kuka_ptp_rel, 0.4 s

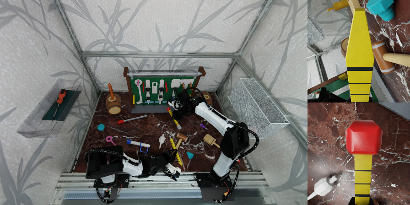R joints 26 102 89 -56 -13 -3, 352 -84 156, 20 36 -91, 55 -81 -20, 12. L joints -80 93 25 51 -29 102, 140 -71 109, 60 -75 -28, 10 41 -90, 12. Camera -116 67 883, 64 -1 -77, -1 -100 1

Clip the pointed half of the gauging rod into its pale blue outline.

R: PTP_REL {A1 -4.61, A2 1.41, A3 -1.66, A4 -2.82, A5 2.32, A6 -7.55}
R: GRIP(0.0)
L: PTP_REL {A1 5.17, A2 2.44, A3 0.65, A4 3.09, A5 -2.08, A6 -2.32}
L: GRIP(0.0)
